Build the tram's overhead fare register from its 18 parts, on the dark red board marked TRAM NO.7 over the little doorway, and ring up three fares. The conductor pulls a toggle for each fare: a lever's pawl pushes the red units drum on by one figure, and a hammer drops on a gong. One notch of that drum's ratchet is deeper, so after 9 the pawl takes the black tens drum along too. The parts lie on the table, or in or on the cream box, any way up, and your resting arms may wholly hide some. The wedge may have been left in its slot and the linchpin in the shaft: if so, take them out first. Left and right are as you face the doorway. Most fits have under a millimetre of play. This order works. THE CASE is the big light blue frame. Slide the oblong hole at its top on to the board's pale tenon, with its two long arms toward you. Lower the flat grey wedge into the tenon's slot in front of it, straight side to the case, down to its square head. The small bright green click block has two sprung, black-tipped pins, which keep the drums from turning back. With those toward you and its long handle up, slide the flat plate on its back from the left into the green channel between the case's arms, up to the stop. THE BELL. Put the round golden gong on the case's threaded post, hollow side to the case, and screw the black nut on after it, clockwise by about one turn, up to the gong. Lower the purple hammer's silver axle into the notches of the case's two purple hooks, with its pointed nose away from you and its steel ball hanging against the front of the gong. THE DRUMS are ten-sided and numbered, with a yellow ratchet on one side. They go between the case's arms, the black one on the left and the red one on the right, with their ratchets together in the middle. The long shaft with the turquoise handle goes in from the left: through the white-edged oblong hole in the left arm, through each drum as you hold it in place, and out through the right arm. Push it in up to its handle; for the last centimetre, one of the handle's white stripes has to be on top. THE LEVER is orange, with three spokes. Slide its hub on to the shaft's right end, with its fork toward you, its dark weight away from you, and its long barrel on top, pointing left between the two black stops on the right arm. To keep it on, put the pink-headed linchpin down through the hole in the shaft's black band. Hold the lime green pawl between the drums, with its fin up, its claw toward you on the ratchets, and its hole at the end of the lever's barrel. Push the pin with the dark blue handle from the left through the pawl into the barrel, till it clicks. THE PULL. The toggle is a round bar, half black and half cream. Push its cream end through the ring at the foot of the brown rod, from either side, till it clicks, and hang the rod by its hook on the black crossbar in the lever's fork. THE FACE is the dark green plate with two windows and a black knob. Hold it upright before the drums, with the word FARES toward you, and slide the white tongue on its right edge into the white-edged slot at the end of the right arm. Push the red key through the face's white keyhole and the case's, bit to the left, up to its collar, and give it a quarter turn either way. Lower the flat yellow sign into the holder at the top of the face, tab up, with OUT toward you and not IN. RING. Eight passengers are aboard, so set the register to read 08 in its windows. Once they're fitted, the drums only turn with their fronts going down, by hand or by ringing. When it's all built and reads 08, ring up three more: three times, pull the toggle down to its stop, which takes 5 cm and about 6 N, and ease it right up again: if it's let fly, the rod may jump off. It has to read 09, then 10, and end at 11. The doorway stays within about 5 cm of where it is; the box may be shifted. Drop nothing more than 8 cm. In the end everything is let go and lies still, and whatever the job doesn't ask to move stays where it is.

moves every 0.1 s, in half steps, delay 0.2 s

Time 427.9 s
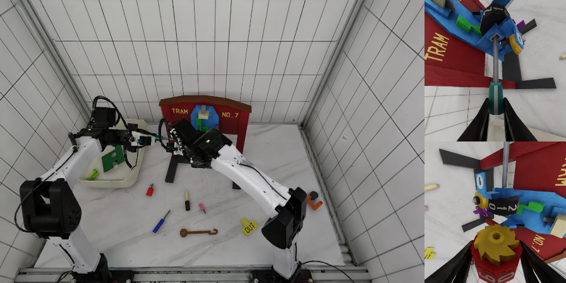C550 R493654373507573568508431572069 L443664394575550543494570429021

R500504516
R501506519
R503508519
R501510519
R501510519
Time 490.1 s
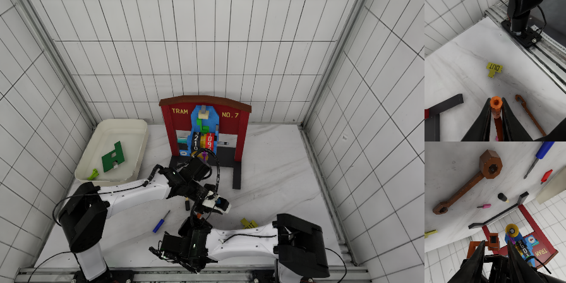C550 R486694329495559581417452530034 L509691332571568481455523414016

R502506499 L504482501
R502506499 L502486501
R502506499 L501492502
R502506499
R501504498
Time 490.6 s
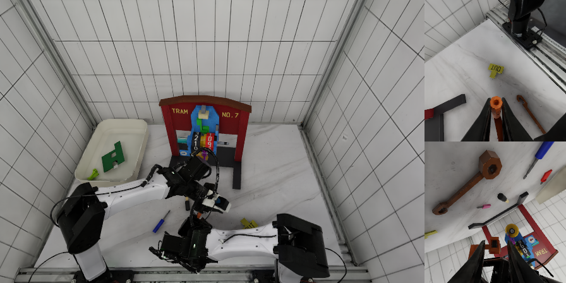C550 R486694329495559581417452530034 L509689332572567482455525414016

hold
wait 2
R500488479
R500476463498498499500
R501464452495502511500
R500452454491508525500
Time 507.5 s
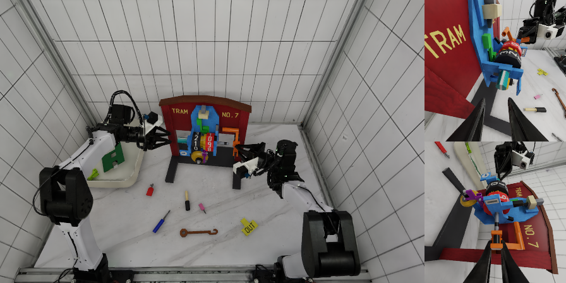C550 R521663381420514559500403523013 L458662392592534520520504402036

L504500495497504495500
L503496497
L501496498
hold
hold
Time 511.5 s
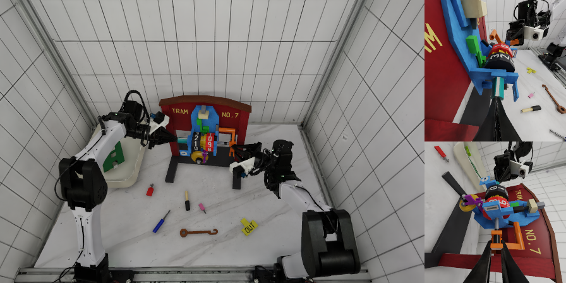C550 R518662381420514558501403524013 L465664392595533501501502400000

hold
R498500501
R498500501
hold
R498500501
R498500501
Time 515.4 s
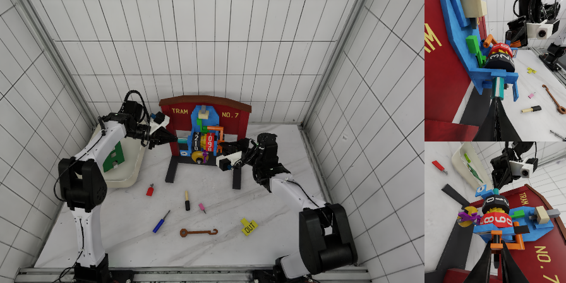C550 R506662383420521556503408539013 L465664392594533502501502400000

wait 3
R498502499500498500522
R498500499500498500522
R499502498500498500518
R511516497
R509518496494502498500
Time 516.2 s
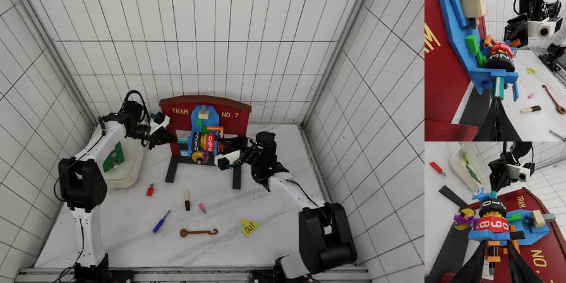C550 R505659383419519555503407536033 L465664391594533501501502400000

R509518496494502498500
R507518496
R505518495
R505516495
R505510497
R504504499
R504502499
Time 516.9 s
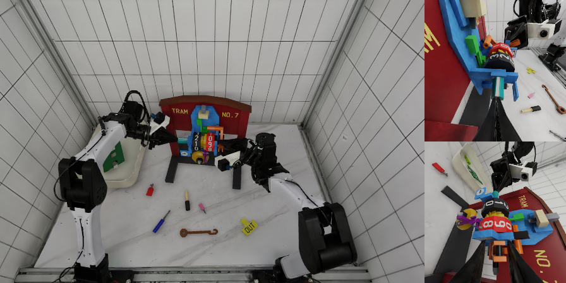C550 R505661382419520555503407538033 L465664391594533501501502400000

hold
hold
hold
hold
hold
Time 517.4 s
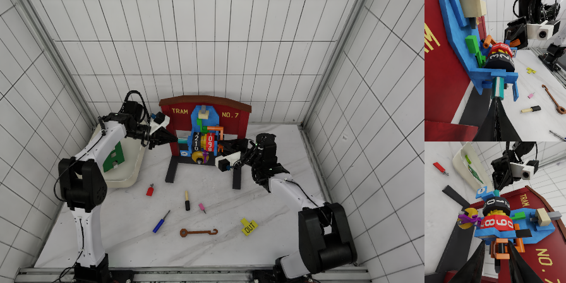C550 R505662383419521555503408539033 L465664391594533501501502400000

R500496500
R500496500
R500496500
R514492494 L483496501
R528488487500502500500 L468492504
R537486479 L454484502497498503500
R534488474 L441482504496494505500
R535494472 L437492497490486512500
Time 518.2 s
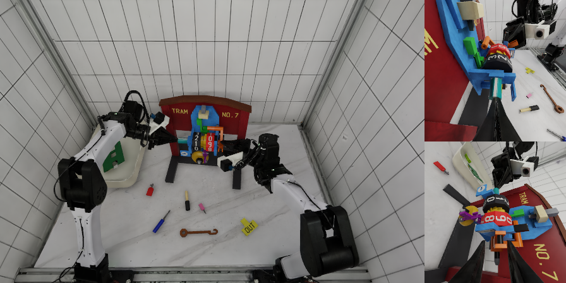C550 R509661382420521557503408539033 L465662390594533500499502400000

R537498473494496498500 L432502491484480519500
R541502480484498500500 L431500481482472526500
R541504487475498499500 L429486472485468533500
R531506492465500501500 L425478465485460537500
R522502496462500502500 L418480465485454539500
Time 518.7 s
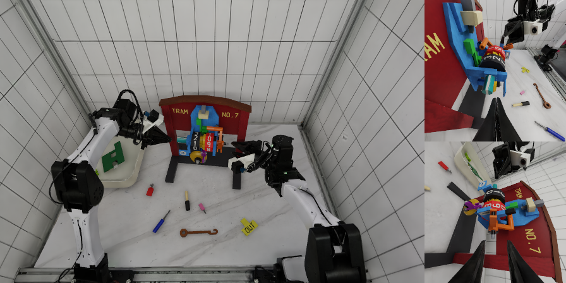C550 R517658378421521558504408540033 L460659387593536501502497400000

R505506489457500505500 L414494466483450539500
R496518484453502506500 L410502473483446539500
R489530480448504506500 L409510475482442536500
R485532479448506508500 L407512476483440537500
R481534478448508506500 L407512476486438534500
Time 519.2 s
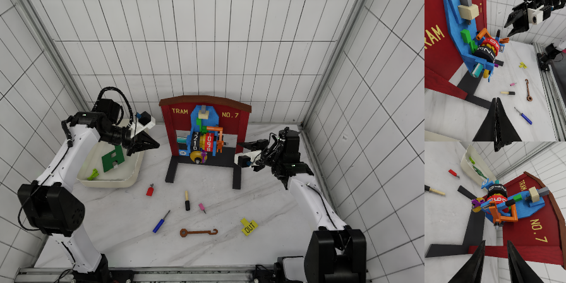C550 R522659376423533554506419559033 L451652373583555515524489404000

R475534477451510505500 L405510478489436532500
R473532476453512504500 L405514478491434531500
R473530476453514504500 L403514477494434529500
R475528477456514502500 L402516479495432526500
R475526477458514501500 L402516481497432524500
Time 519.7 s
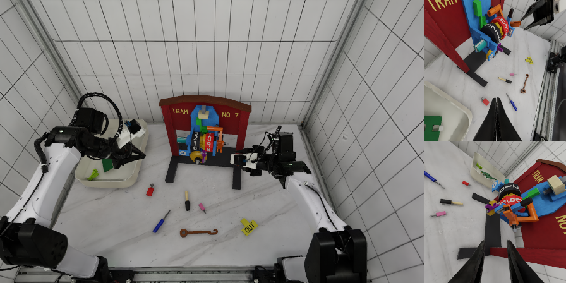C550 R519664371423544547510436577033 L441652362568567529550487414000

R474524474461516499500 L402518481500430523500
R472524474461516499500 L402518481500430521500
R473526472461518498500 L405516484503430519500
R473530470459520497500 L406514488503432518500
R472534465458522495500 L412514494506438516500
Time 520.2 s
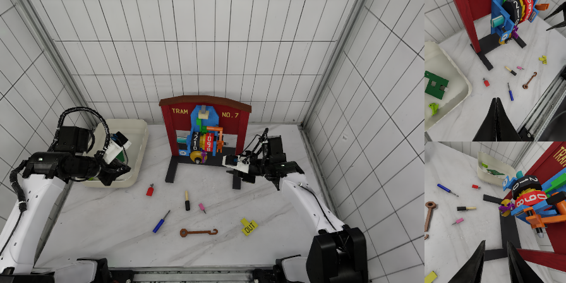C550 R513671365426555538516459590033 L430654350547575546577491437000

R473540463456524494500 L416512497506442514500
R473546461455526492500 L423510501507448512500
R475550462453528489500 L428506505507452510500
R476554460452530487500 L433504508507456510500
R475558462450534484500 L437502509509458511500
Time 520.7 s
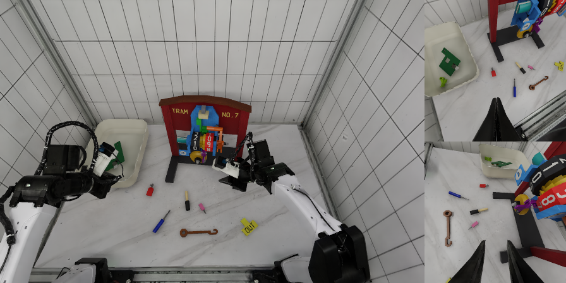C550 R507677357431566531524480595033 L421657343531577556591494458000

R477562464450536480500 L444500514507466510500
R478566469450540478500 L451496520507472510500
R480562474453542474500 L456494523507478510500
R479552480458544474500 L458494524508480508500
R478544488462544471500 L460494524506480508500
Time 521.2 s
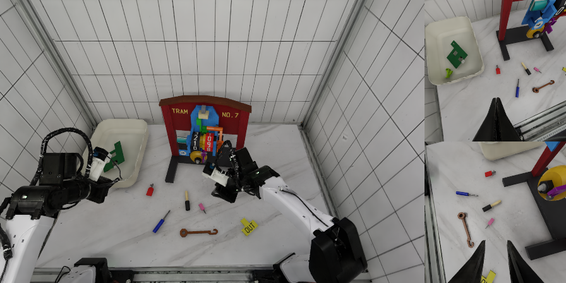C550 R501687348443579520538504592033 L418659341523577560595496468000

R480544490465544469500 L461494522506480508500
R481546493467544468500 L470494519506486508500
R483546493470544467500 L480494513505490505500
R484544498474544466500 L487498509503494505500
R485544500477544464500 L495500505
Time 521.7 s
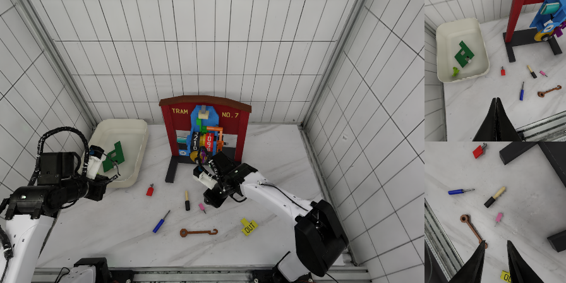C550 R496695344461591512559515580033 L414658343517576563597499475000

R489544503479542463500
R491544504481540464500
R493544502484536462500
R494544500484534462500
R495542503485532463500
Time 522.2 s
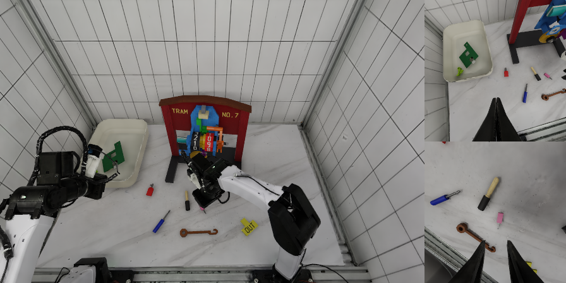C550 R491701344478597506576513564033 L412657344514575565597501478000

R499542504487528465500
R506532500491520473500
R512522503493514479500
R512512508496508484500
R508510517499504489500
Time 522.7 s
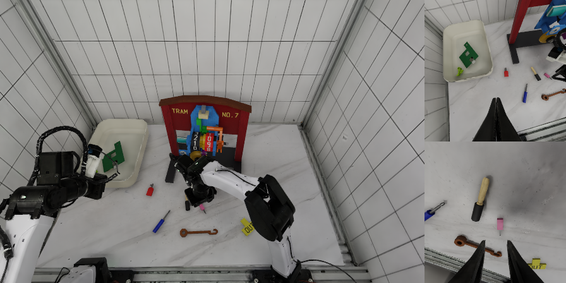C550 R488707346494600500587505549033 L412657344514575565597501478000

R507512519499502489500
R511514520499502489500
R511516522499502489500
R510516517499500489500
R509516511497498489500
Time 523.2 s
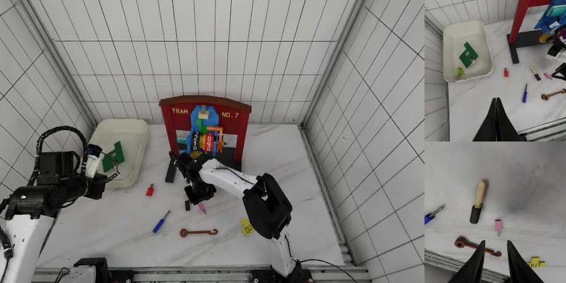C550 R488707348496600500588503547033 L412657344514575565597501478000

R509514507497498489500
R509514505497498489500
R510514503498498491500
R510516503498498491500
R509516505498498491500
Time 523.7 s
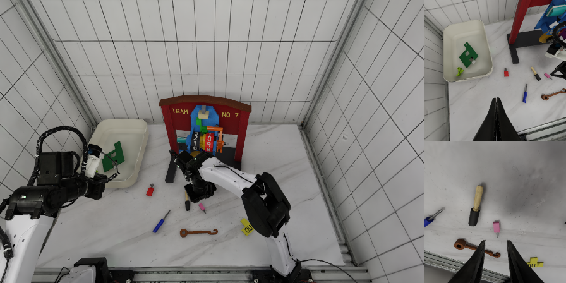C550 R488707349497600500589503546033 L412657344514575565597501478000

R508514502498498491500
R506510502498498493500
hold
hold
hold
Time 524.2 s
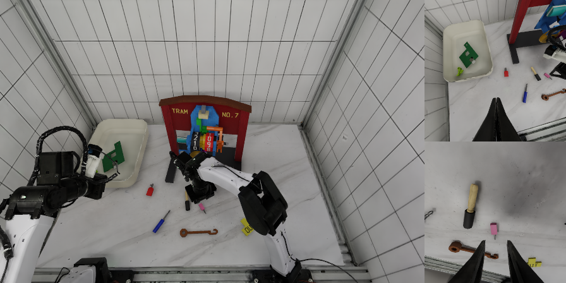C550 R489709350501600499588500547033 L412657344514575565597501478000

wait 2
R495510496501496502500
R491524493501490502500
R490536491501486502500
R489542489499486502500
R490534491501488502500
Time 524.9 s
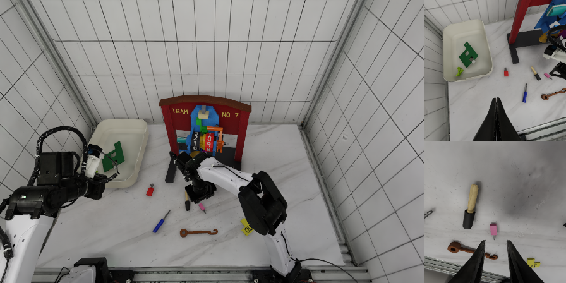C550 R489710350501600499588500548033 L412658343514575564597501478000

R488532492501492502500
R490532493501494502500
R491528493
R493528494
R494528492
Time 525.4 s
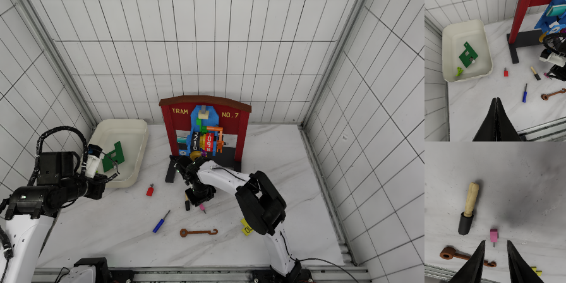C550 R489714349500600500585500552033 L412658343514575564597501478000

R494530492
R494532492
R494532492
R494526492
R496518491
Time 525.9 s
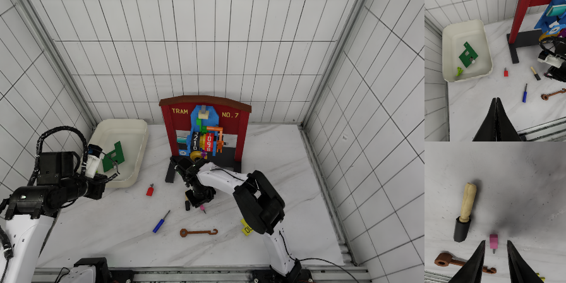C550 R489718350500600500585500552033 L412658343514575564597501478000

R496514491
R496512491
R496512491
R496512491
R496510491
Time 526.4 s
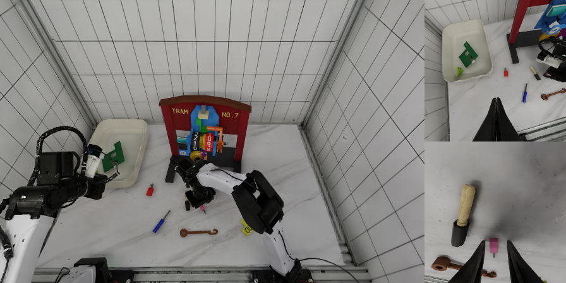C550 R488719350500600500585500553033 L412658343514575564597501478000

R497506495
R499504498
hold
hold
hold
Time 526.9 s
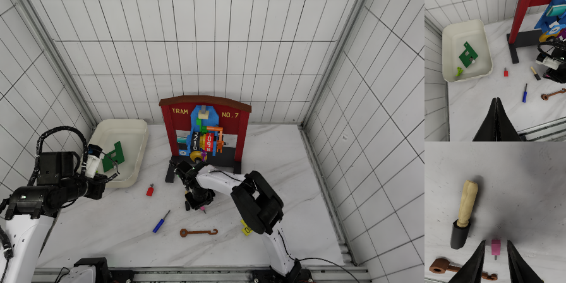C550 R488720349500600500585500553033 L412658343514575564597501478000

hold
R501500498498500499466
R501500498498500499466
R500500500498500499487
R501500498498500499488
R501500498498500499488
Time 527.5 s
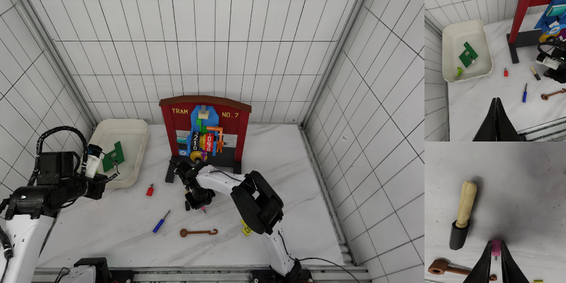C550 R488721349500600501584499553013 L412658343514575564597501478000

R501500498498500499488
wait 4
R501486498
R501470498
R496450499
R491434502
